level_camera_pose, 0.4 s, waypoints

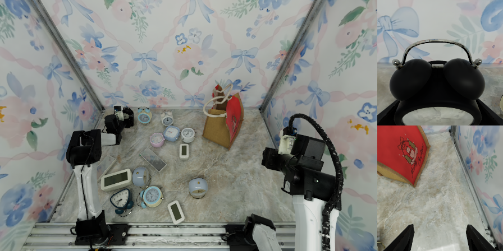R 325 523 276, 17 73 67, 97 0 -24, 65. L -412 749 683, 0 27 96, 100 0 0, 84. Camera 796, 0 78 63, 100 0 0
R581631319517573567597500476065 L397687421500527596600500500084

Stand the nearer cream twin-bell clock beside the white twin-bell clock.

R581631319517573567597500476066 L397686421500526596600500500092
